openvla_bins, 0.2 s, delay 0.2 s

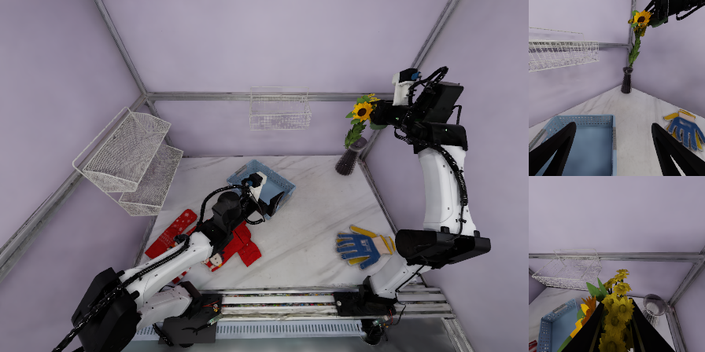R 362 -233 601, -25 -58 77, 97 -9 24, 28. L 21 36 623, 69 -53 49, 72 54 -43, 91. Camera 795, 1 -63 -77

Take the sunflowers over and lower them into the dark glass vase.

151 122 136 133 132 132 0 128 128 128 128 128 128 255
